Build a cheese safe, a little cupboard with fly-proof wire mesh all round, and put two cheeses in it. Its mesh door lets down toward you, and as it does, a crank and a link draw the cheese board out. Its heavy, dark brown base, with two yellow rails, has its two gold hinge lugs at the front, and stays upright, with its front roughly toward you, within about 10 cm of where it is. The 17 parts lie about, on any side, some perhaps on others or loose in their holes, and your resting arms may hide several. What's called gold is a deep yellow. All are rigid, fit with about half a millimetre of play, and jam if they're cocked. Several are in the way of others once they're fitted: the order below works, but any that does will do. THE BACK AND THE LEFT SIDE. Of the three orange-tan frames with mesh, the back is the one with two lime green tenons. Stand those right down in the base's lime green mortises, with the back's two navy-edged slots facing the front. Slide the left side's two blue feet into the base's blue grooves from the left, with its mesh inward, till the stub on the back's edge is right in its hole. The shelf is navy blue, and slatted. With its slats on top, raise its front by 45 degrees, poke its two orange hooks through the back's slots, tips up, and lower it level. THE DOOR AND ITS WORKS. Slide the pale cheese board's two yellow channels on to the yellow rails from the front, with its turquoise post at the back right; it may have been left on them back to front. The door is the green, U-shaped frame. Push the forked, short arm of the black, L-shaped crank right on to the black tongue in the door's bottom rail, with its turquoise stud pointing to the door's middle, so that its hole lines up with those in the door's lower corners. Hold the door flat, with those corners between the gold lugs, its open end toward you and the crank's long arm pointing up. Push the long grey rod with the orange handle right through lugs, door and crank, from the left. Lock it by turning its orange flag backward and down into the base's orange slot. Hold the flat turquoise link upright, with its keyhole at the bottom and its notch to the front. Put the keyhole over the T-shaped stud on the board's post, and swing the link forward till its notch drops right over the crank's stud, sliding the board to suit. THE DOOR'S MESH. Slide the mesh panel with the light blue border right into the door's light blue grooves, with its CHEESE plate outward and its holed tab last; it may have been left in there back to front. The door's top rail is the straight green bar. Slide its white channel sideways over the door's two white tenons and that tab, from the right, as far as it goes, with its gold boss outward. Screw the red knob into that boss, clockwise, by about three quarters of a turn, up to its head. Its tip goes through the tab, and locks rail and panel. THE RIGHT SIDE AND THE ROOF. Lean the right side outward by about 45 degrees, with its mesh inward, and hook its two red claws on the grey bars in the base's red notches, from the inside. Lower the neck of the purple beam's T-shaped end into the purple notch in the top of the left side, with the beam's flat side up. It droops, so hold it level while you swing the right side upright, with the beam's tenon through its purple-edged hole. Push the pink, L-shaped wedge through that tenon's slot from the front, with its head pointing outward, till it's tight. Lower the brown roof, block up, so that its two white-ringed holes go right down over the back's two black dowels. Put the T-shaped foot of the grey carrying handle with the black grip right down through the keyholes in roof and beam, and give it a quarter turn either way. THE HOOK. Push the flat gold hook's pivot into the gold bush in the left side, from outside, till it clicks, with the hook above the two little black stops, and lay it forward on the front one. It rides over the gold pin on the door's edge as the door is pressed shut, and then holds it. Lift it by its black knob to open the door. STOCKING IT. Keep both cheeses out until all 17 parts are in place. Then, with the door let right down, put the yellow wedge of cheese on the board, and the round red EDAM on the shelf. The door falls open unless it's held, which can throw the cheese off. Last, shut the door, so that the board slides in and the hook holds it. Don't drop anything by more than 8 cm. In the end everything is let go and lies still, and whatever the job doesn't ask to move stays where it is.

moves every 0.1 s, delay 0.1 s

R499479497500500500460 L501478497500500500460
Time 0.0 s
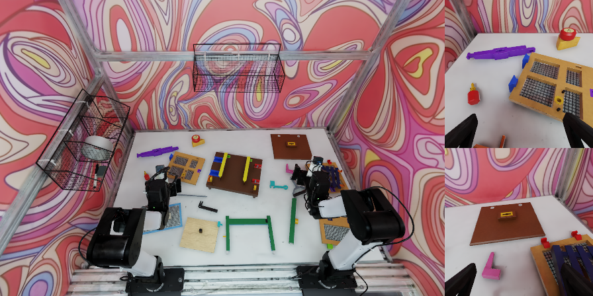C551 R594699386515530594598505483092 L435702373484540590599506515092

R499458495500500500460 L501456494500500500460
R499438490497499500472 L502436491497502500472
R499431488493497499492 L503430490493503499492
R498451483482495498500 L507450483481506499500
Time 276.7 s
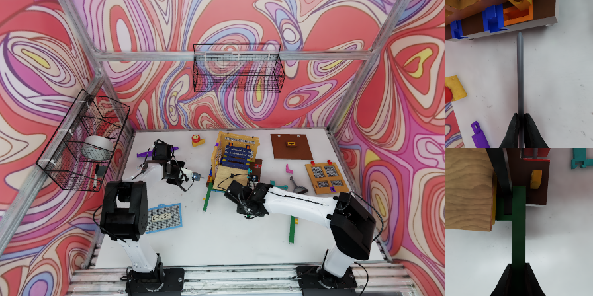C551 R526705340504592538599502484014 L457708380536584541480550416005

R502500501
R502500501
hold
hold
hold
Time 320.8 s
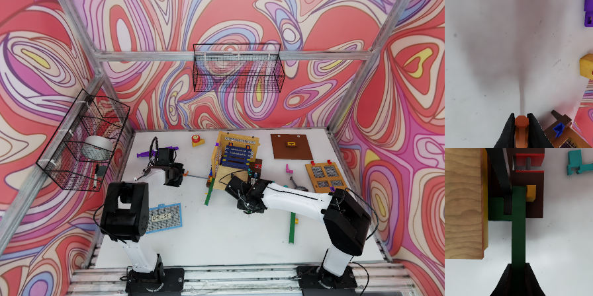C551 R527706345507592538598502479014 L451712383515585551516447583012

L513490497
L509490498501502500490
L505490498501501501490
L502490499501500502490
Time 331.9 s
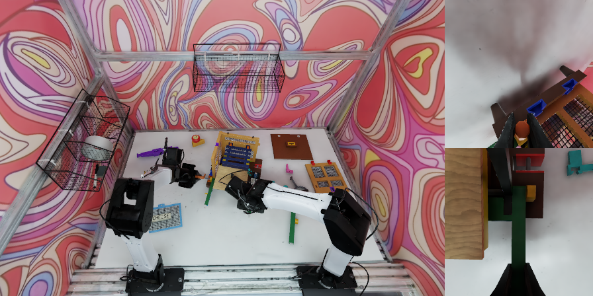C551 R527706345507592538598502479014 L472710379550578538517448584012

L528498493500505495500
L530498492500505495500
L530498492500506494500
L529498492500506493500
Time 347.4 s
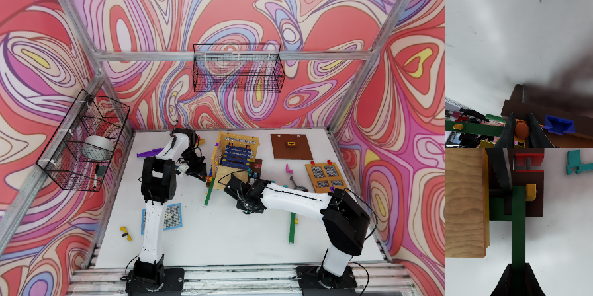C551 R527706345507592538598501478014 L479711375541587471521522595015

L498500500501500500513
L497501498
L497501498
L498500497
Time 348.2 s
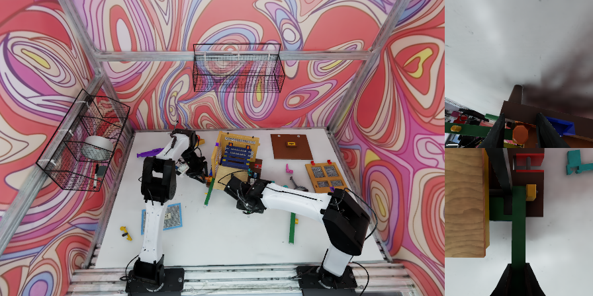C551 R527706345507592538598501478014 L479711375541586471521522595031

L499498500
hold
hold
hold
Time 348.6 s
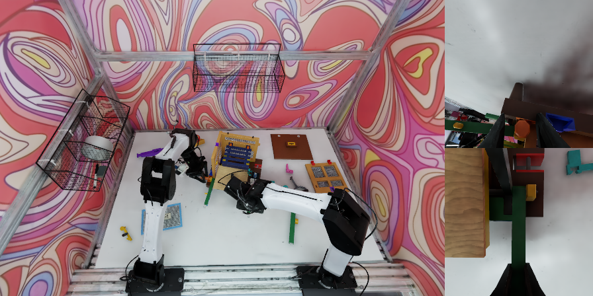C551 R527706345507592538598501478014 L479710375541587472521521595031

hold
L499501501506501499500
L498500501512501497500
L499498503519500496500
L501496511525500495500
L502495513527500494500
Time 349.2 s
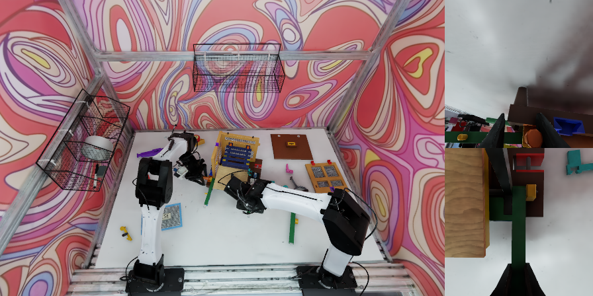C551 R527706345507592538598501478014 L479712373543588480522511597032

L502495513527500494500
L502495512527500493500
L503494512527500493500
L503494511526501493500
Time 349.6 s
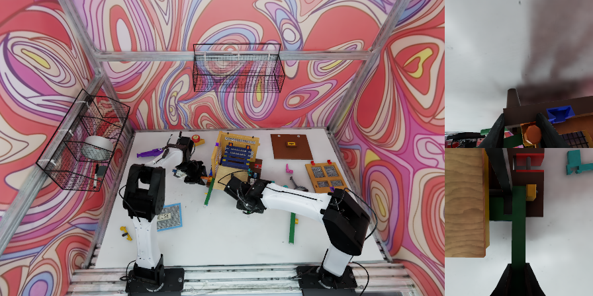C551 R527706345507592538598501478014 L479712374547588504522484596032

L503494511526501493500
L503495511526501493500
L503494511526501492500
L503494510519501494500
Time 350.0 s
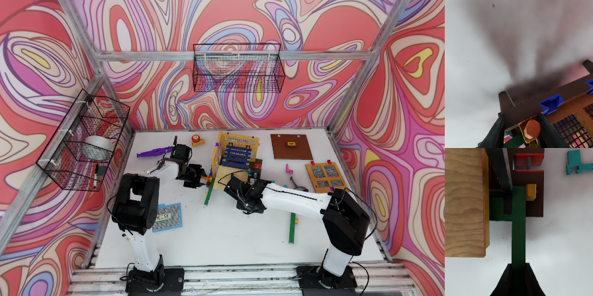C551 R527706345507592538598501478014 L479711375550582526520459589032

L503494510512501495500
L503495509506501496495
L503496508504501497495
L503496507504501497490
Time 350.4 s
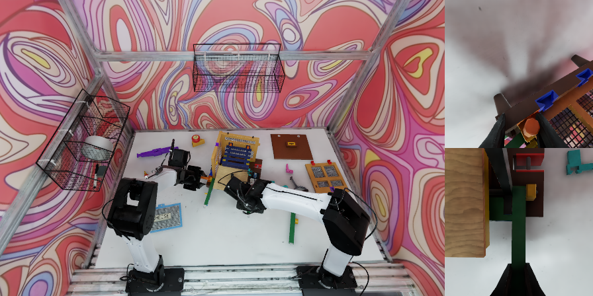C551 R527706345507592538598501478014 L479711376552578534519450585028

L503497506503501497490
L503497504503501497490
L502499502501501498490
L501500501501501499492
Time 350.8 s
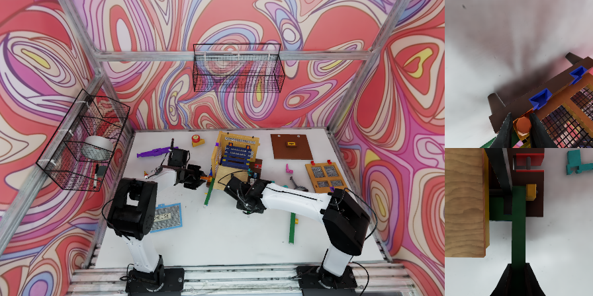C551 R527706345507592538598501478014 L479709377554576536518447583013

L501501500500501500494
L501501500500501500495
L501501500500501500495
L502502499494501501505
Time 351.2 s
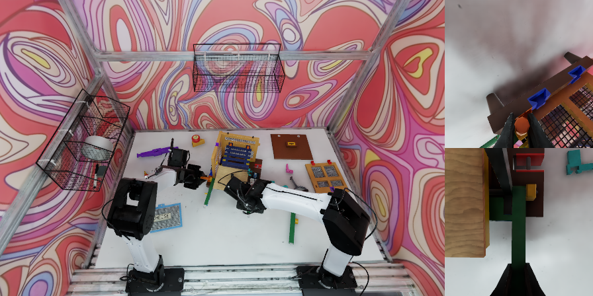C551 R527706345507592538598501478014 L479709377554576536518447583012

L504503498488501502500
L503503498483501504500
L503503497480501504500
L501503497479501505500
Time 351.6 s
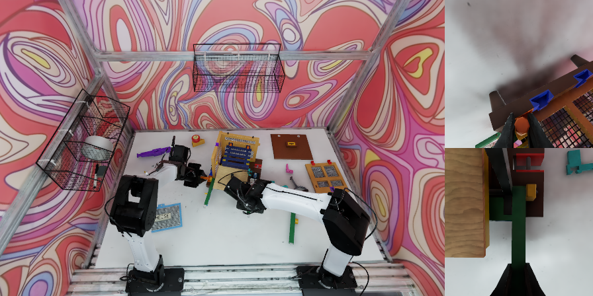C551 R527706345507592538598501478014 L479710377553580527520457588012

L501503497479500505500
L501503497479500505500
L500503497480500505500
L500503496479500505500
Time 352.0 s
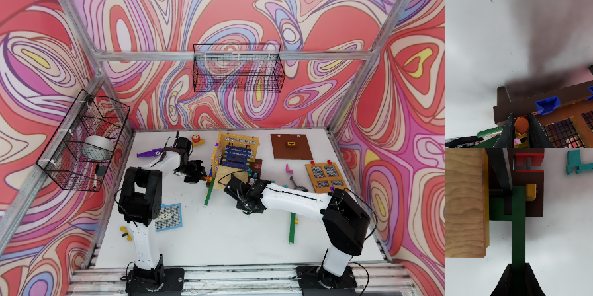C551 R527706345507592538598501478014 L479710376550586509521478595012

L500503496479500506500
L500502497485500505500
L500502497492500503500
L500502498497500502500
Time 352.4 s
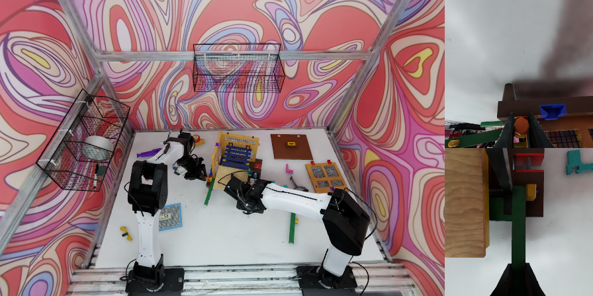C551 R527706345507592538598501478014 L479710376547588493522496598012

L501503499
L501502499
L501502499
L501502499
L501502499
L500502499
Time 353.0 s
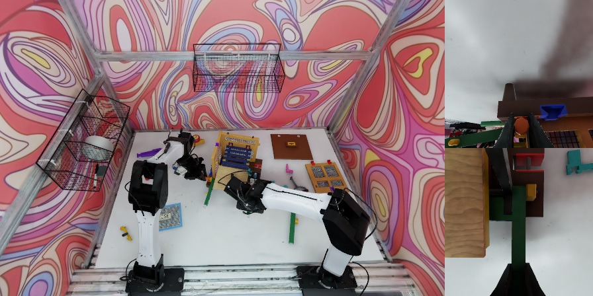C551 R527706345507592538598501478014 L479710376547588492522497598012

L500502499
L500502499
L500502499
L500502500
L500502499
L501502499
L501502499
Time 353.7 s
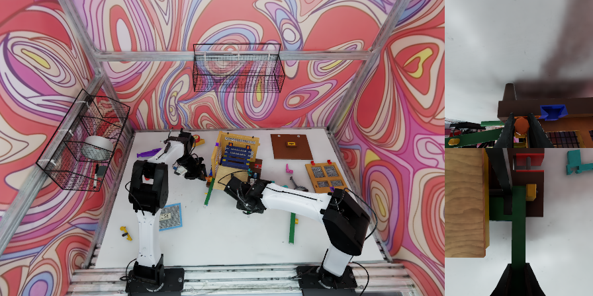C551 R527706345507592538598501478014 L479710376546588492522498598012

L501502499
hold
L501502499500500501522
L501502499500500501522
L500501499499500500514
L494499500
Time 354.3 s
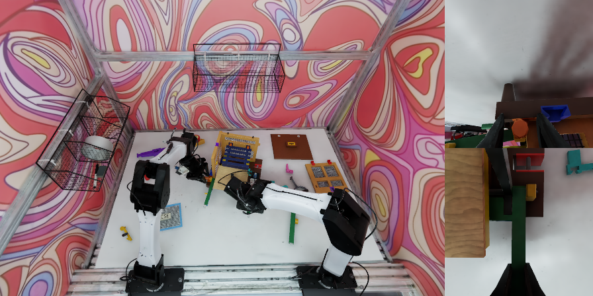C551 R527706345507592538598501478014 L481711376545589492524497597033

L494499500
L496499499
L489487500
L482474502
L479463504
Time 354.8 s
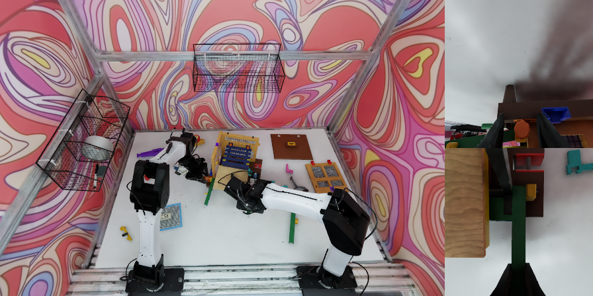C551 R527706345507592538598501478014 L479710376544589491522498597033

L480458502
L488470496
L495481492
L499490491
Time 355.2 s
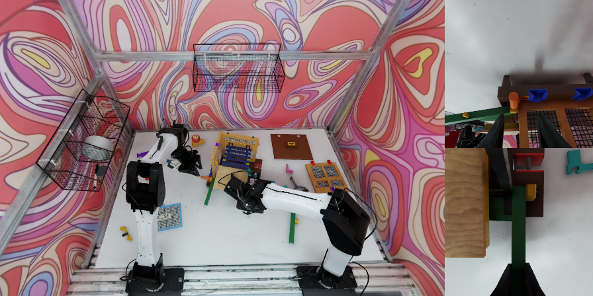C551 R527706345507592538598501478014 L473701378545589492521498598033

L501491494
L501491497
L501491499
L502492500
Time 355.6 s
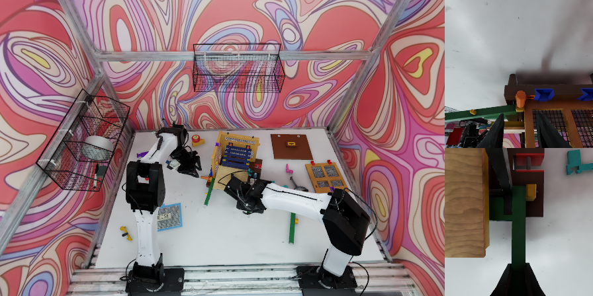C551 R527706345507592538598501478014 L472700377544589490522500598033

L502492500
L501494500
L501494500
L501494500
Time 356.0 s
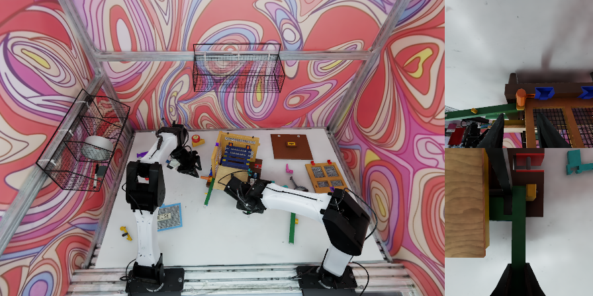C551 R527706345507592538598501478014 L472700377544589490523500597033

L501495500
L501496500
hold
hold
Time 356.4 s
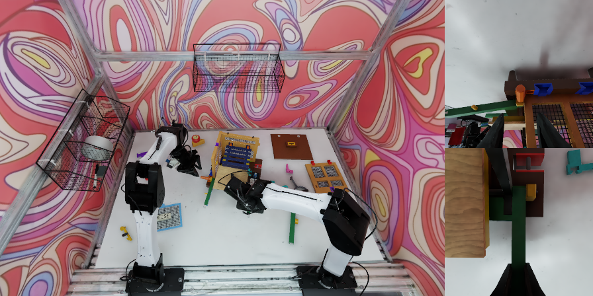C551 R527706345507592538598501478014 L473698377545589491523498597033

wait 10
R500502500502500499490
R500504500505500499490
R501506500507500499490
R501507500509500498490
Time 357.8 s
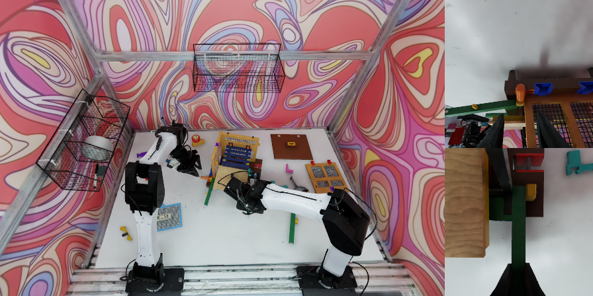C551 R527707344508591540598501478014 L473698377545589491523498597033

R501507501510500498490
R501506501510500498490
R501504501507500499490
R501502501504500499490
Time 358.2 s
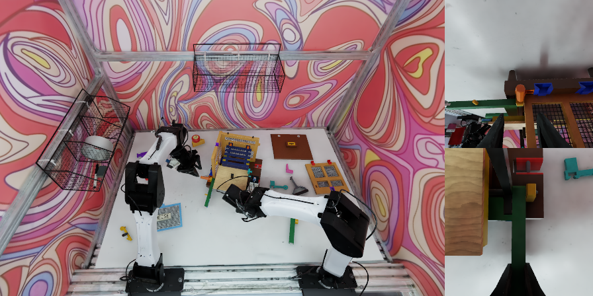C551 R527708344510587548598501478014 L473698377545589491523498597033

hold
hold
hold
hold
hold
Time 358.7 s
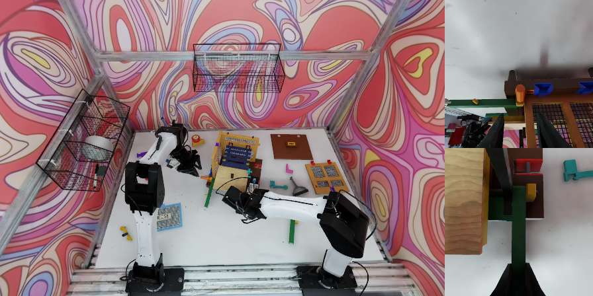C551 R527709344510586550598501478014 L473698377545589491523498597033

hold
R501501500500500500527 L501497495506505500500
R501501500500500500527 L502493490511510500500
R501488493500499500521 L501488488515513499500
R506475483499499496500 L501481494519514499500
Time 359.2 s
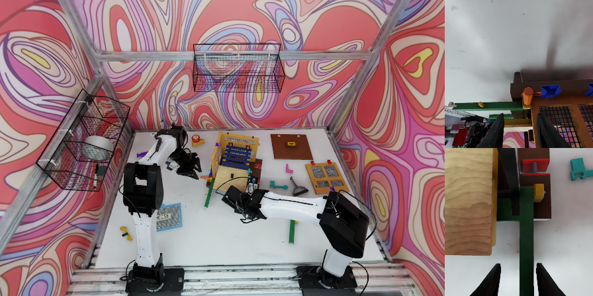C551 R525709345506586551597506478039 L472699374545589491526496596033

R508466478498499495500 L502483498519514500500
R515456489495499494500 L502487497518514500500
R525453502492500492500 L501489496517514501500
R530459508491500490500 L500490496516513502500
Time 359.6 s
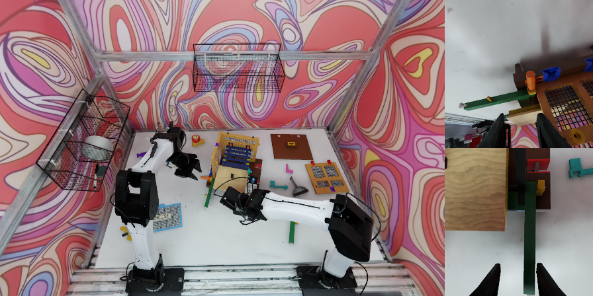C551 R523700343504587549597507478039 L473694370546589500539480590033

R539471514487498488506 L500488497517513502500
R543481516483495487506 L500488497518514502500
R542487517482494488500 L499490497517513502500
R540495519481493489500 L499489497517513503500
